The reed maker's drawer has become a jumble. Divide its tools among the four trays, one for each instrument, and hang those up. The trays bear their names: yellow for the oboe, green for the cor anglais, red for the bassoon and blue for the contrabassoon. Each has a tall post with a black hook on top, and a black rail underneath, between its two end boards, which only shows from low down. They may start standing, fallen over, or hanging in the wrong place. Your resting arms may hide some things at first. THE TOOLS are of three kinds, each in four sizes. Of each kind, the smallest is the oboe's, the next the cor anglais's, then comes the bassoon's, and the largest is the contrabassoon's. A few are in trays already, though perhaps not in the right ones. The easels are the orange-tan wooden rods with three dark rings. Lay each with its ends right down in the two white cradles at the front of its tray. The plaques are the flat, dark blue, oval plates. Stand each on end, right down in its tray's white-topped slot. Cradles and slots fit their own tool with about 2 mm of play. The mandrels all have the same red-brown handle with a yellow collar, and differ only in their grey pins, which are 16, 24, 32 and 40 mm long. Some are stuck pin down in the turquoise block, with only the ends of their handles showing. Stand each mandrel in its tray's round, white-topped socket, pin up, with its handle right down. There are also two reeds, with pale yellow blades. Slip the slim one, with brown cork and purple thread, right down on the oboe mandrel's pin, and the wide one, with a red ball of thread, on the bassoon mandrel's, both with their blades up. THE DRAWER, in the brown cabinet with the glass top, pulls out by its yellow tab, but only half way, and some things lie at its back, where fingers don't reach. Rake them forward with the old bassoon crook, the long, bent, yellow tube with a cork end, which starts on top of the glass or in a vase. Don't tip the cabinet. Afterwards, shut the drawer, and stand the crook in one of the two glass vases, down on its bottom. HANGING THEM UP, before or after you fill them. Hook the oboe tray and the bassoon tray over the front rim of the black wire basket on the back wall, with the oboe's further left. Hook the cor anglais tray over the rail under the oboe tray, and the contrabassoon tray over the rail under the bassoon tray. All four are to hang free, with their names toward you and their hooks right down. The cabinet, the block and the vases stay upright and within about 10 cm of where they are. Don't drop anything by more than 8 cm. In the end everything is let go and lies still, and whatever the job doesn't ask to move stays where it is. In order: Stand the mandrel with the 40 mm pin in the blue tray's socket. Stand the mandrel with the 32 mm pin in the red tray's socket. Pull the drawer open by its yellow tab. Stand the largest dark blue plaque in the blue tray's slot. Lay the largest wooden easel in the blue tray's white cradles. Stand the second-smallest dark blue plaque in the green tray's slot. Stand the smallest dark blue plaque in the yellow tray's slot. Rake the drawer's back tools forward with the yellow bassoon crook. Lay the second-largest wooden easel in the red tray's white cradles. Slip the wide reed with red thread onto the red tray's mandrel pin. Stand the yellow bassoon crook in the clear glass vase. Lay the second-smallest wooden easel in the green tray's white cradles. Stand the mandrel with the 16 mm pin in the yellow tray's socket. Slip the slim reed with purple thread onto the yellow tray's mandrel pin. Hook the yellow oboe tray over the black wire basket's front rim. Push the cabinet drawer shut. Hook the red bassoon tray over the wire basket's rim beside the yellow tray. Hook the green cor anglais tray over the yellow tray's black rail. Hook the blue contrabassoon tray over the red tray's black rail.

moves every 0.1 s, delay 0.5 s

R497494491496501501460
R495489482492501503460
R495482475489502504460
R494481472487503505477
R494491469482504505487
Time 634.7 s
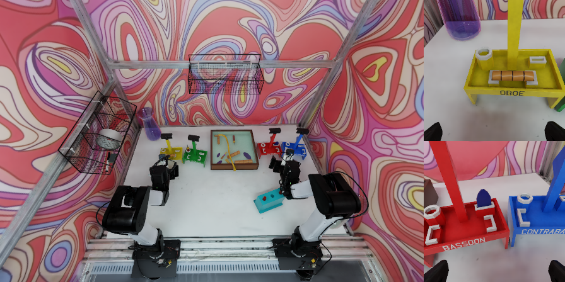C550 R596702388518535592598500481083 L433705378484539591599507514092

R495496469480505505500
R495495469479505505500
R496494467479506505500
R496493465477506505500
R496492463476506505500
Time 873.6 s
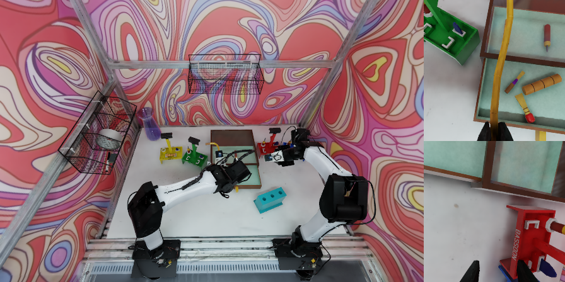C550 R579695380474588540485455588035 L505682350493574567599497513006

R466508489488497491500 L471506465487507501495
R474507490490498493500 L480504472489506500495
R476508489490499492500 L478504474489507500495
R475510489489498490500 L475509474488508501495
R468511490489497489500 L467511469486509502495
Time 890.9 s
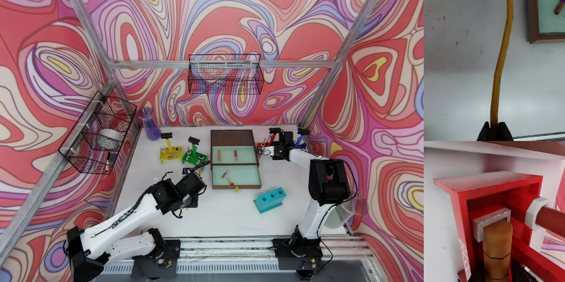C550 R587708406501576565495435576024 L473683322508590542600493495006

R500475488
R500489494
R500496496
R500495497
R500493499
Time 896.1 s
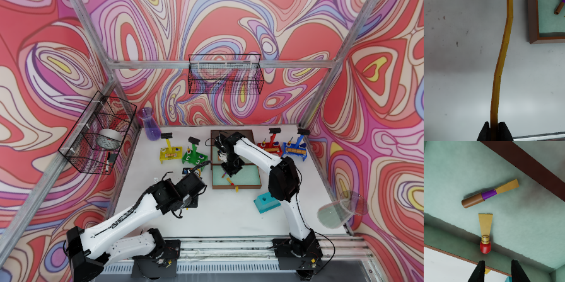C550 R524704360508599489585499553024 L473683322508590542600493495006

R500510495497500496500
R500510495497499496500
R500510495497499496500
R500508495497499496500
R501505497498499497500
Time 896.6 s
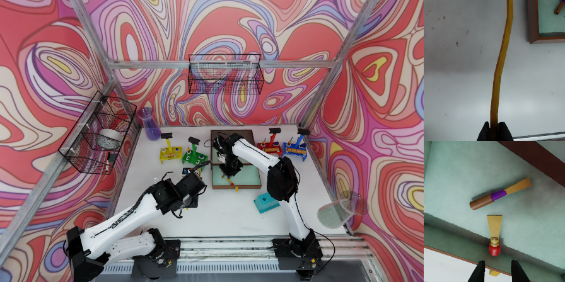C550 R523706359507599487587500550024 L473683322508590542600493495006

R502501499
R502499500
R502499500
hold
hold
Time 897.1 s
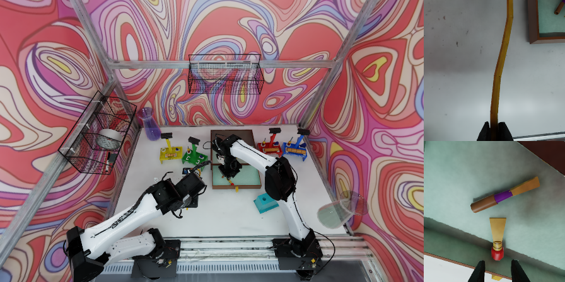C550 R522709358510598484586500550024 L473683322508590542600493495006

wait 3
R501506500
R502512500499500500500
R502517499
R501516501499501500500
R499515501
R498511502
R499514500
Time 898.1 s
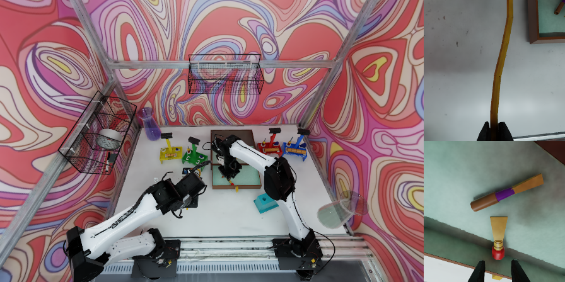C550 R523710357511598482586499550024 L473683322508590542600493495006

R500515499
R500516499
R499515499
R498512500
R499509501
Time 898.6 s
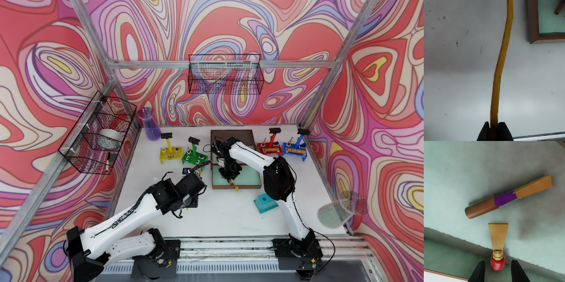C550 R523713356511598482586499550024 L473683322508590542600493495006

R499507501
R499506501
R499506500
R500506500
R500505499
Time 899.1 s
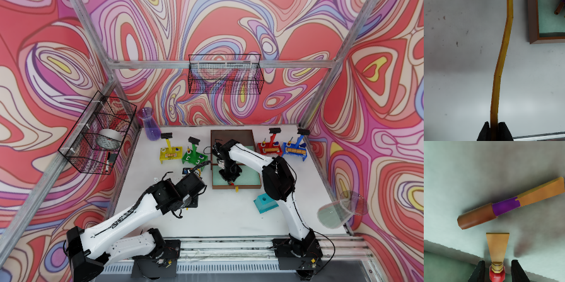C550 R523716356511598482586499550024 L473683322508590542600493495006

R500504499
R499503500
R500502500
hold
hold
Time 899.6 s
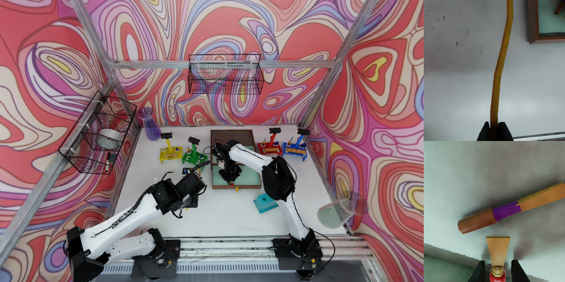C550 R523717356511598482586499550024 L473683322508590542600493495006

R500501500500500500483
R500501500500500500483
R500501500500500500493
hold
hold
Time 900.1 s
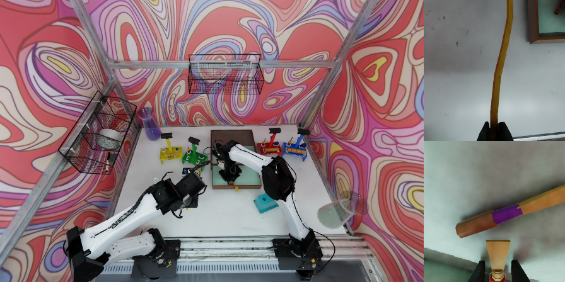C550 R523717356511598482586499550020 L473683322508590542600493495006

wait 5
R500496500
R500490500
R500474500
R500459499
R506452506507503499500
R515454510513507497500
R522457512518511496500
R522453517524512496500
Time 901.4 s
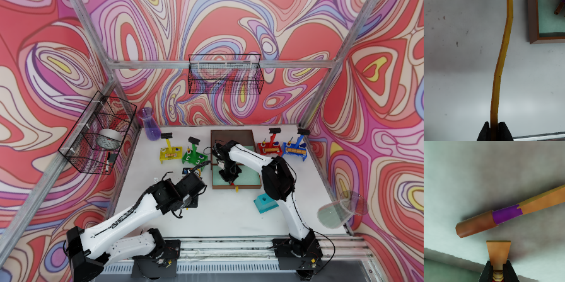C550 R523717356511598482586499550011 L473683322508590542600493495006

R521453523528513497500
R519456527530513497500
R518460527530514497500
R518462528531514497500
R518462528531514498500
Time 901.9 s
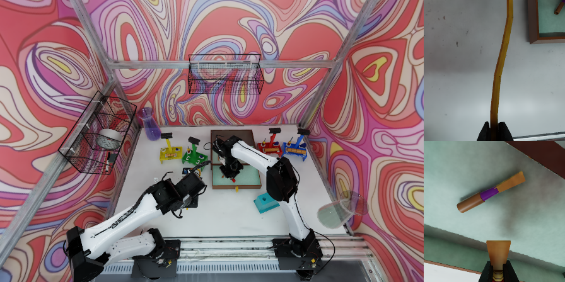C550 R526706359513599492590491543011 L473683322508590542600493495006

R516461528532514498500
R515460528533514498500
R514461528534514498500
R515462527534514498500
R516461528535514499500
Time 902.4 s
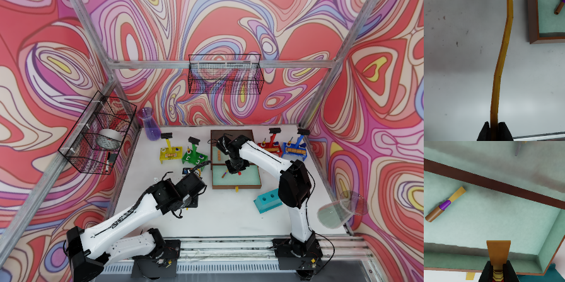C550 R534698366521596517594475524011 L473683322508590542600493495006

R516460528535514499500
R516459529536514499500
R516458529536514499500
R517459529536514499500
R518458529536515499500
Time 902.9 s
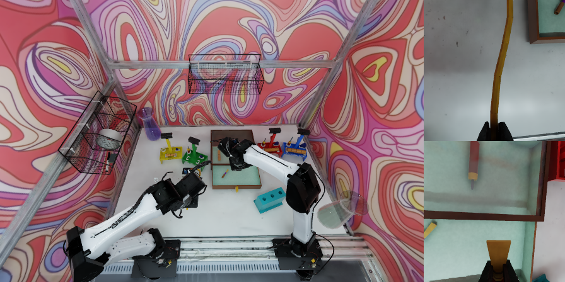C550 R540693373531586541594465502011 L473683322508590542600493495006

R520458529537515500500
R521457529537515500500
R523458529537515500500
R525456531537516500500
R526456531538516499500
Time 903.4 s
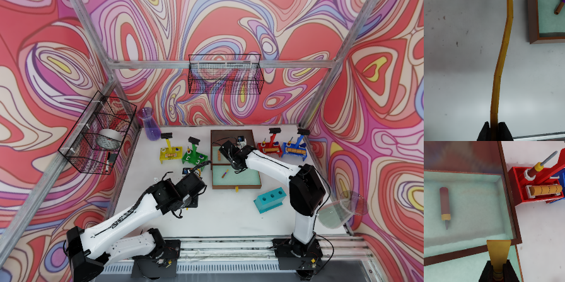C550 R547690382544566562590463476011 L473683322508590542600493495006

R525457529536515499500
R524461527533515498500
R521464525530514499500
R519468523527513499500
R518472519524512499500
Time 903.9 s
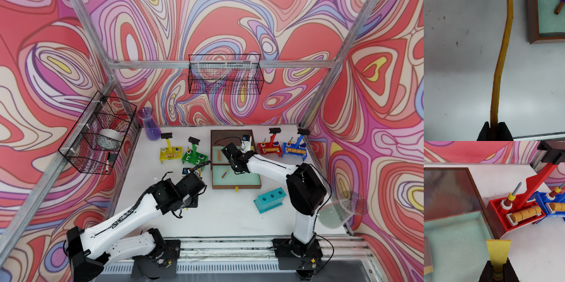C550 R554686390554544572584471455011 L473683322508590542600493495006

R517472517523511499500
R517471515522510500500
R517471514521510501500
R517471513520510501500
R517472512519509502500
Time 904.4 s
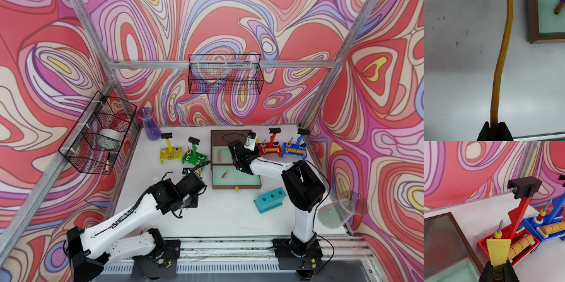C550 R562682399564521574577482439011 L473683322508590542600493495006

R519477514515507503500
R519479514511505505500
R518480515509504506500
R513483515507502506500
R507487513505500505500
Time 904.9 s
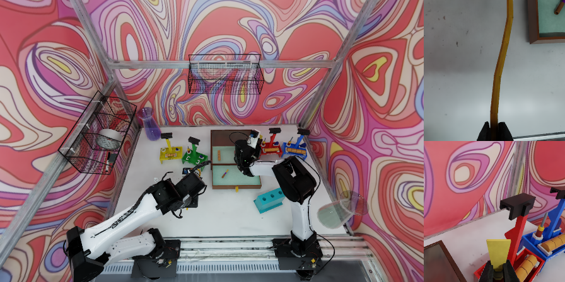C550 R568681405570506571571490431011 L473683322508590542600493495006

R504491511504499504500
R503493510503499504500
R503493510503500504500
R504494511503500504500
R504494511503500504500
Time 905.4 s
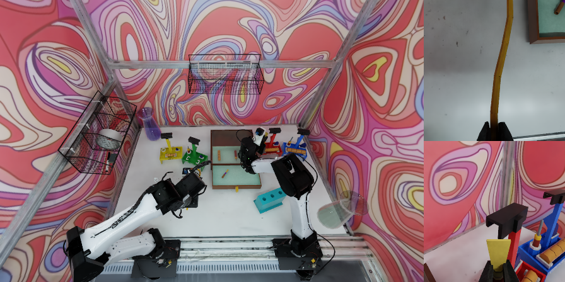C550 R575679408574504567567496426011 L473683322508590542600493495006

R503493509503500504500
R501491507503500504500
R500489506504500503500
R499487506504500503500
R499485506505500503500
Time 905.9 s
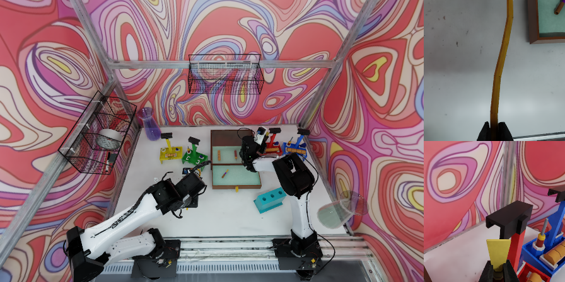C550 R577682410573507568568496427011 L473683322508590542600493495006

R499485506505500503500
R500487504504500502500
R500491502503500501500
R501494501
R500494500
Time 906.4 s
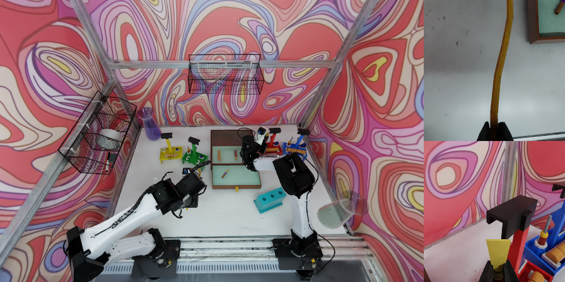C550 R577683411573509568568496427011 L473683322508590542600493495006

R500494500
R500495500
R500496500
R500496500
R500497500
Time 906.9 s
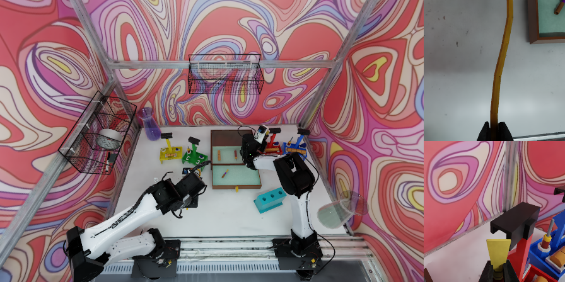C550 R577681412573508568568498427011 L473683322508590542600493495006

R500498499
hold
hold
R499500499
R498502498501500501500
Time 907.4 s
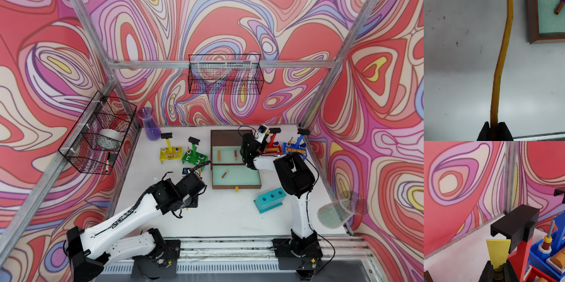C550 R577680413573507568568499427011 L473683322508590542600493495006

R498504498
R499505498
R500507498
R500509498
R500511498
R500514498
R500514498
R500515498
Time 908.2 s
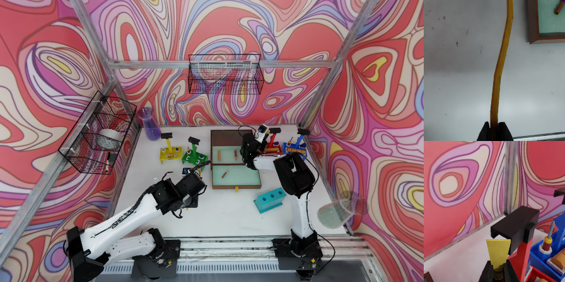C550 R577679413573507568568501427011 L473683322508590542600493495006

R500516498
R500516498497501499500
R500516498497501499500
R500516498497501499500
R500516498497501499500
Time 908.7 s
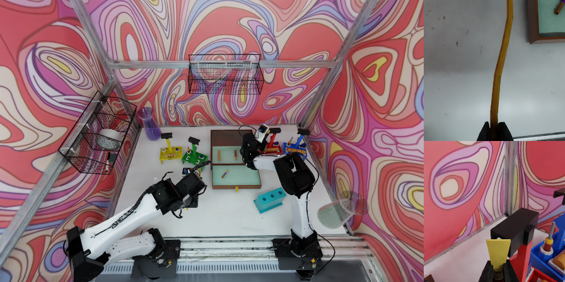C550 R577679413573506568568503427011 L473683322508590542600493495006

R501513498497501499500
R501508498
R501507498
R501506498497500498500
R501506498497500498500
R501506499497500498500
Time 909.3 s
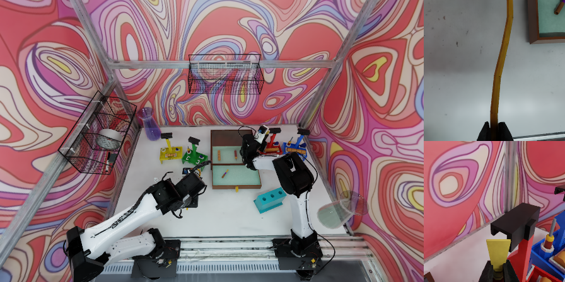C550 R577681413573507568568503427011 L473683322508590542600493495006

R501506499497500498500
R500506499497500498500
R500506499497500498500
R500506499497500498500
R500506499497500498500
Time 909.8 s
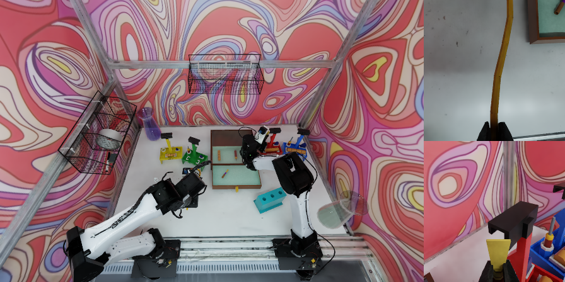C550 R577681412573506568568504426011 L473683322508590542600493495006

R500505500497500499500
R500506500
R500505500
R500505500
R500505500
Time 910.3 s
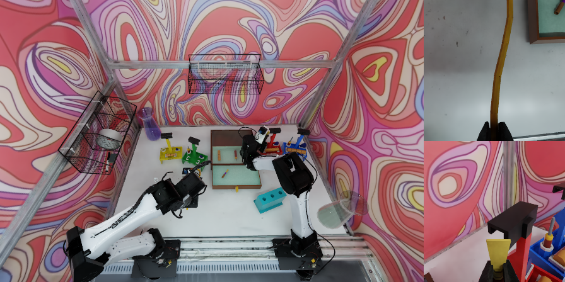C550 R577681412573506568568503427011 L473683322508590542600493495006

R500505500
R500505500
R500505500
R500505500
R500505500
R501503500
R501501500497500499500
R501499500497500499500
R501497500497500499500
R501495500
R501493500
R501493500
R501493500
R500493500
R500493500
R500493500
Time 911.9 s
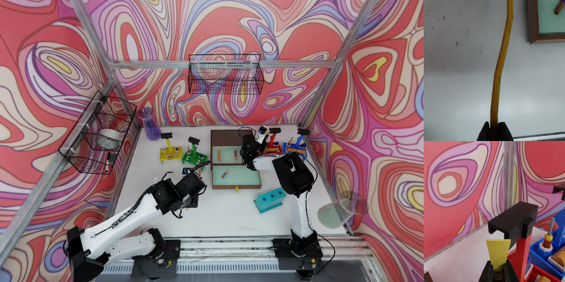C550 R577681412573507568568502426011 L473683322508590542600493495006

R501493500
R501493500
R500493500
R500493500
R500493500
R501493500
R501493500
R501493500
R500490500
R500488500
R500488500
R500488501
R500488501
R500488501
R500488501503500502500
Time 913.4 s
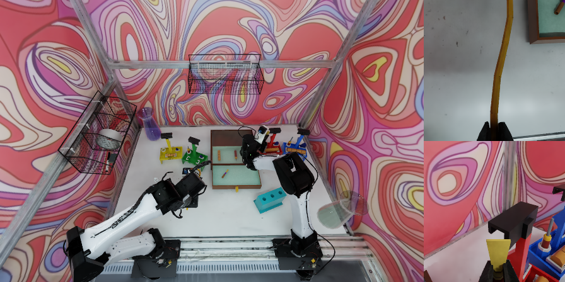C550 R577681412573507568568499426011 L473683322508590542600493495006

R500488501503500502500
R500488501503500502500
R500489500503500502500
R499488501504500502500
R499484501507500504500
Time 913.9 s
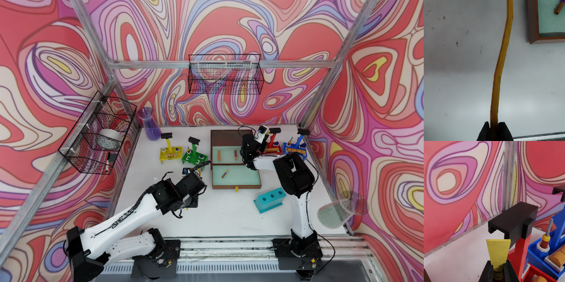C550 R577681412574508567568498426011 L473683322508590542600493495006

R499484501507500504500
R500484501507500503500
R500484501506500503500
R500485501506500503500
R499489501505500502500
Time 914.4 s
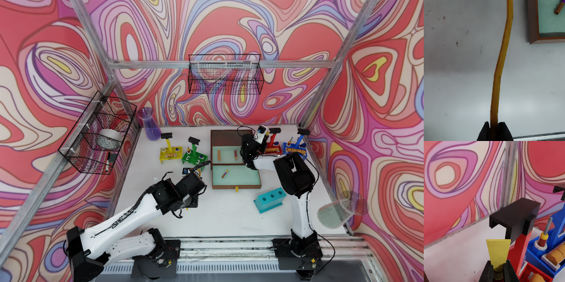C550 R577683412574509567568494426011 L473683322508590542600493495006

R499493502503500501500
R499498502
R500500501
R500502500
R500503500
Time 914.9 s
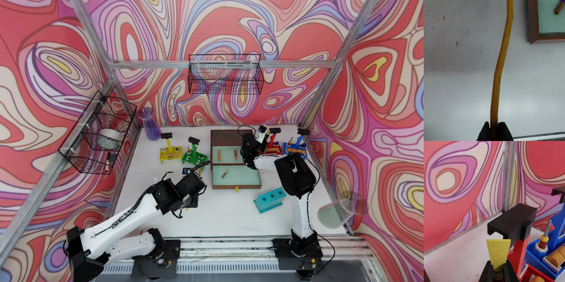C550 R578679412574508567568499426011 L473683322508590542600493495006

R500503500
R500503500
R500503500
R500503500
R500503500
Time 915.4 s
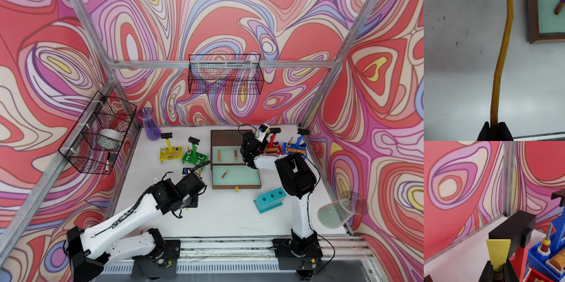C550 R577678412573507567568501426011 L473683322508590542600493495006

R500503500
R499504501
R498505502500499500500
R498507502
R498509502
R499509501
R499510501
R498510501
R499511501
R499511501
